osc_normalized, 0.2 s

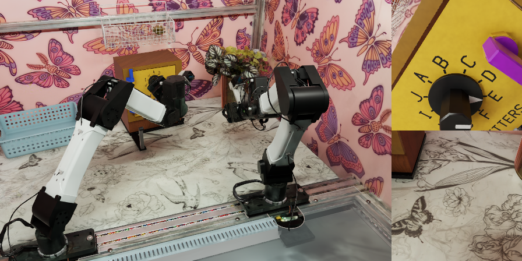R 346 -309 136, 88 15 -45, 17 -99 0, 59. L 465 -77 207, 99 11 0, 6 -57 -82, 76. Camera -685 148 715, 82 -26 -51, -30 -95 0

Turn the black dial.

[0.000, 0.000, 0.000, 0.000, 0.000, 0.000, -0.29, 0.057, 0.006, 0.001, 0.000, 0.000, 0.000, -0.63]
